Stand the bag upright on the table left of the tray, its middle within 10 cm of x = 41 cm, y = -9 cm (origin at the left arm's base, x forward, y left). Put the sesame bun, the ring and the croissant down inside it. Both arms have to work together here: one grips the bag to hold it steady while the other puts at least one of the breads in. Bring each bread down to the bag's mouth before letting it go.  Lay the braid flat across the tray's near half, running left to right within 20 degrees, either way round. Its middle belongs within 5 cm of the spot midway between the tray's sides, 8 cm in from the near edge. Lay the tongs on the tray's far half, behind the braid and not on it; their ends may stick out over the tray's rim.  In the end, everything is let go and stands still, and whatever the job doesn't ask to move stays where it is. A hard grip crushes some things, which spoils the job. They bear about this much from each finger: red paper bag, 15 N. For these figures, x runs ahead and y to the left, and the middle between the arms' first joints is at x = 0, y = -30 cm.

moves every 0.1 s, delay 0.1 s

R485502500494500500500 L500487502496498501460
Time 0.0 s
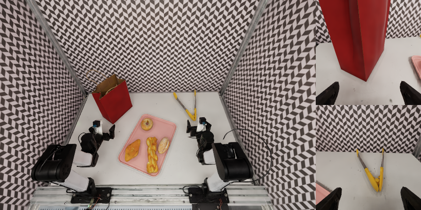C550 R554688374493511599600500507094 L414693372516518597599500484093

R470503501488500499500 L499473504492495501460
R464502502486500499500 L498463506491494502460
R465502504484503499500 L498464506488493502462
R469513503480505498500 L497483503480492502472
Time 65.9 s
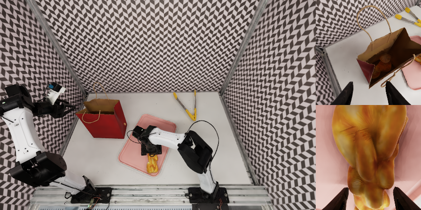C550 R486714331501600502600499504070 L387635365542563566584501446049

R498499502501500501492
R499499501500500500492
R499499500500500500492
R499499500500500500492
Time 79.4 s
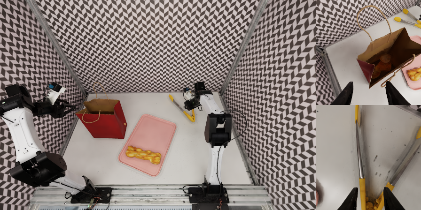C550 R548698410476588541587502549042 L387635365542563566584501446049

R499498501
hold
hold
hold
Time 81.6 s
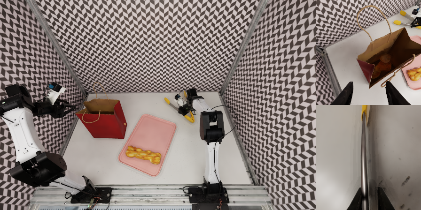C550 R536715410465587534574503568020 L387635365542563566584501446049

R498503498499499499488
R500503498500500499491
R502503498499500499493
R502503498499500499495
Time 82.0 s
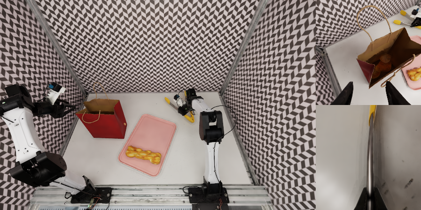C550 R535715410465587534573503568011 L387635365542563566584501446049

R502503498499500499495
R501492498
R501482497
R497465493
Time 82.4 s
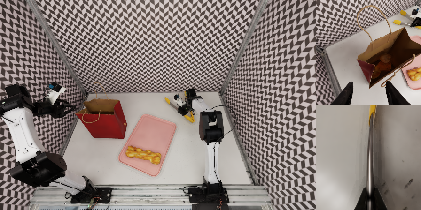C550 R535715410465587534573503568011 L387635365542563566584501446049

R494449490
R493451492
R494455496504500501490
R496462501506500501490
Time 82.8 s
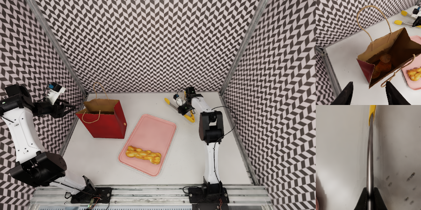C550 R534710407467590529573505568011 L387635365542563566584501446049

R498469503505501501490
R498472503505501501490
R498472504505500501490
R497473505506500501490
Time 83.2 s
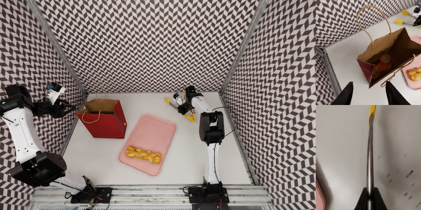C550 R534708406467590529574505568011 L387635365542563566584501446049

R498477506506500501490
R498488503503500501490
R499498502
R499505501
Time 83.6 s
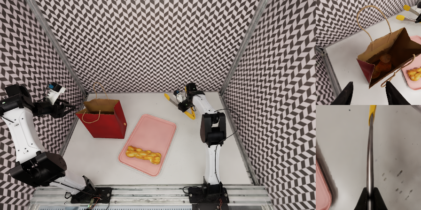C550 R533700408466588534574502568011 L387635365542563566584501446049

R499507500
R499507500
R499507500
R499506500
R499506500
R500506500
R500506500
R500506500
R500505499
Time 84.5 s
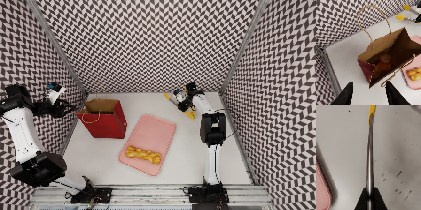C550 R533701408466588534574502568011 L387635365542563566584501446049

R500502499
hold
hold
R490500488500494500490
R481500476500489500490
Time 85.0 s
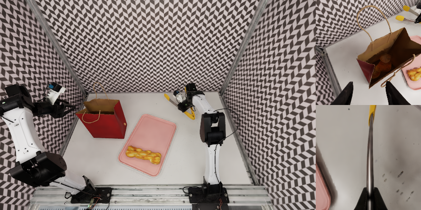C550 R533702408466588534574502568011 L387635365542563566584501446049

R473499466500485500490
R468492460502482500490
R468480464505481501490
R470476467507482502490
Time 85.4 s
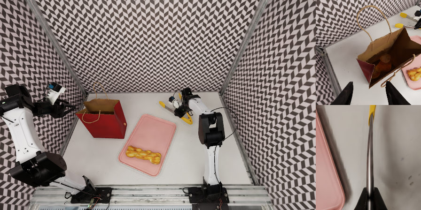C550 R525707397463590524564507576011 L387635365542563566584501446049

R471479467507482502490
R472485464505482501490
R472489463504481501490
R471489463503481501490
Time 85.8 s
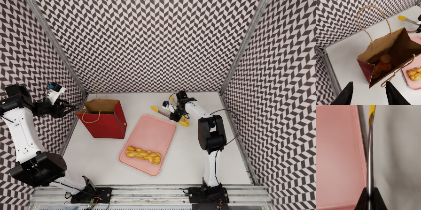C550 R514704386457589518548505588011 L387635365542563566584501446049

R472488462503481501490
R473488461503482501490
R473490459503482501490
R473492459503482502490
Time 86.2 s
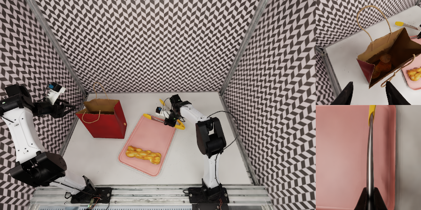C550 R504704375454588511531504595011 L387635365542563566584501446049

R474493461502482502490
R477500465502484502490
R479506467502485502490
R487511474502489501490
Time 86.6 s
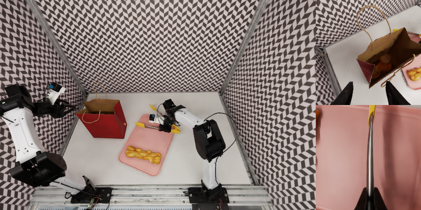C550 R496706364453588503515505599011 L387635365542563566584501446049

R491512482502492502490
R496508492503495502490
R498507496503497502490
R500504495502497501540
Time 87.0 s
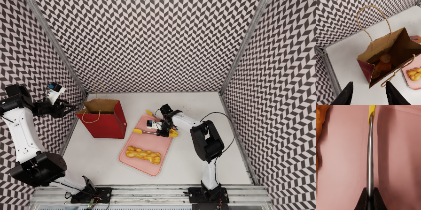C550 R493710361452588502510503599011 L387635365542563566584501446049

R500503494501498501540
R501502494500498500539
R502503491499498500512
R503503490498498499506
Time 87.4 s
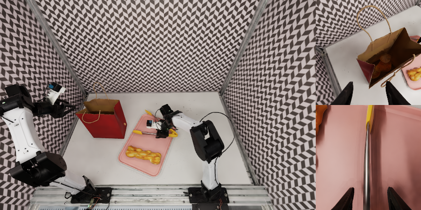C550 R492710362451587504509501600059 L387635365542563566584501446049

R504503490498498499500
R504502491
R503500493
R502486495
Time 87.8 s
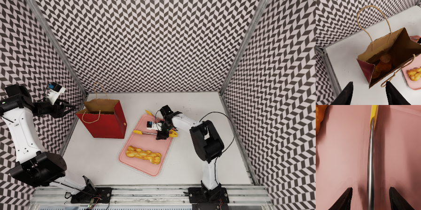C550 R493712360451587501508503600059 L387635365542563566584501446049

R501472498
R500455500
R498444503
R498439503
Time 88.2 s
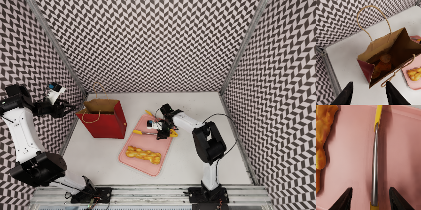C550 R493704360451587501507503600059 L387635365542563566584501446049

R500441499
R503462496
R504482494496501498500
R504497493496501498500
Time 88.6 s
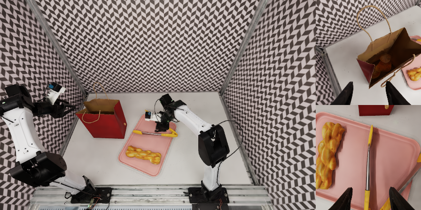C550 R492687361450586504507500600059 L387635365542563566584501446049

R503500497497501498500
hold
R500498502
R499497503
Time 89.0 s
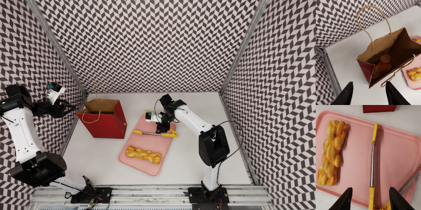C550 R493688360451587501507503600059 L387635365542563566584501446049

R499498503
R499500503
R500502502
R500502502
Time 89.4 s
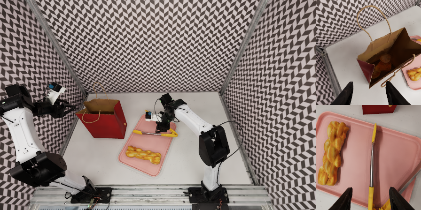C550 R493686360451587502507502600059 L387635365542563566584501446049

R500503501
R500503501
R501503501
R501503500
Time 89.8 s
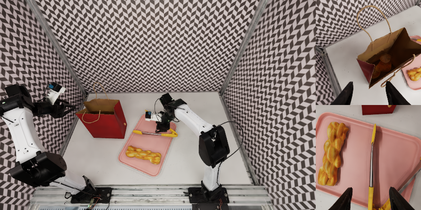C550 R493686360451587502507502600059 L387635365542563566584501446049

R501503500
R501502500
R501502500
hold
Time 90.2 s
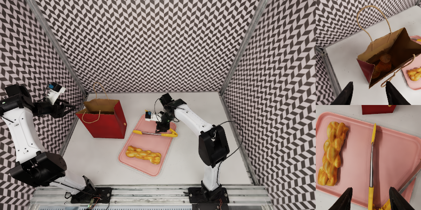C550 R493687360451587501507503600059 L387635365542563566584501446049

hold
hold
hold
hold
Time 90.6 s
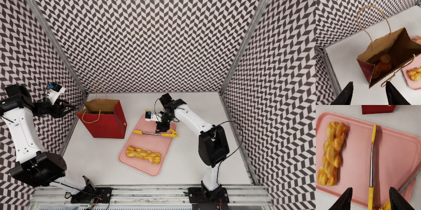C550 R493687360451587502508503600059 L387635365542563566584501446049

hold
hold
hold
hold
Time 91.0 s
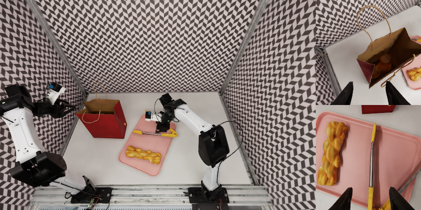C550 R493687360451587502508502600059 L387635365542563566584501446049

hold
hold
hold
hold
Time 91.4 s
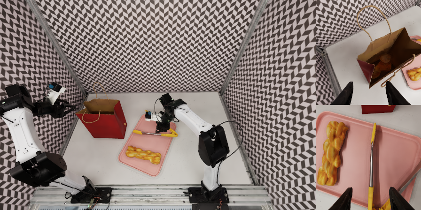C550 R493687360451587502508502600059 L387635365542563566584501446049

done
